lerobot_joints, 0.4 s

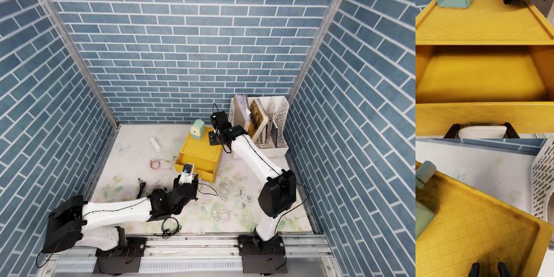R joints 28 102 98 -48 10 13, 433 -115 237, 62 12 -77, 18 -98 -1, 16. L joints -69 81 46 3 -46 -24, 249 1 189, 88 -28 -37, -31 -95 0, 36. Camera -117 -51 891, 64 -2 -77, -1 -100 2
{"right_j1.pos": 27.9, "right_j2.pos": 101.7, "right_j3.pos": 98.1, "right_j4.pos": -47.5, "right_j5.pos": 10.3, "right_j6.pos": 13.2, "right_grip.pos": 18, "left_j1.pos": -68.6, "left_j2.pos": 81.0, "left_j3.pos": 45.8, "left_j4.pos": 2.9, "left_j5.pos": -46.0, "left_j6.pos": -24.4, "left_grip.pos": 40}

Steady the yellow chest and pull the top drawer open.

{"right_j1.pos": 27.9, "right_j2.pos": 102.1, "right_j3.pos": 96.2, "right_j4.pos": -51.0, "right_j5.pos": 9.3, "right_j6.pos": 13.2, "right_grip.pos": 17, "left_j1.pos": -81.5, "left_j2.pos": 72.1, "left_j3.pos": 41.8, "left_j4.pos": -12.1, "left_j5.pos": -56.3, "left_j6.pos": -37.9, "left_grip.pos": 0}
